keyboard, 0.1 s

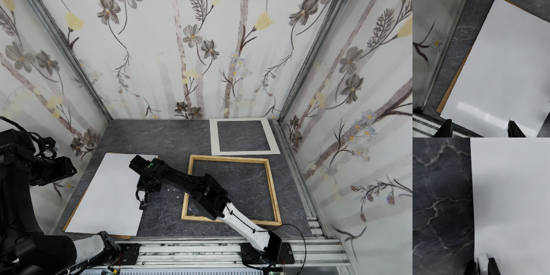R -280 788 318, -36 93 1, -93 -36 5, 9. L -511 555 283, -14 93 35, 92 0 38, 50. Camera 803, 0 77 64, 100 -1 0

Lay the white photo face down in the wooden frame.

R> d1 r5 s1 x9
